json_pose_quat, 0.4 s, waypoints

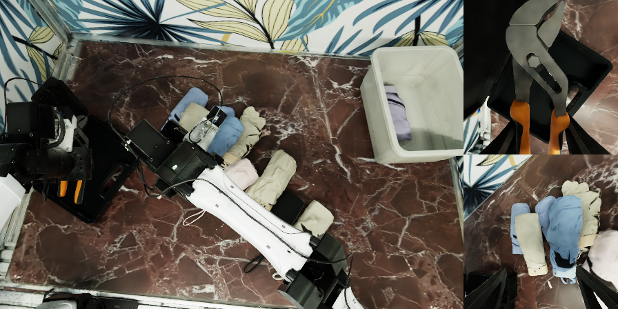R 386 110 129, 61 -1 -79, -45 -83 -33, 93. L 315 369 120, 27 14 -95, 14 -99 -10, 56. Camera 149 4 764, 32 3 -95, 9 -100 0
{"right": {"position": [0.386, 0.110, 0.129], "rotation": [0.089, -0.905, 0.280, -0.309], "gripper": 0.093}, "left": {"position": [0.315, 0.369, 0.120], "rotation": [0.062, -0.986, -0.060, -0.143], "gripper": 0.056}}

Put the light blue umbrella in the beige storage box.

{"right": {"position": [0.384, 0.090, 0.118], "rotation": [0.043, -0.907, 0.280, -0.311], "gripper": 0.094}, "left": {"position": [0.317, 0.349, 0.119], "rotation": [0.010, -0.988, -0.048, -0.145], "gripper": 0.015}}
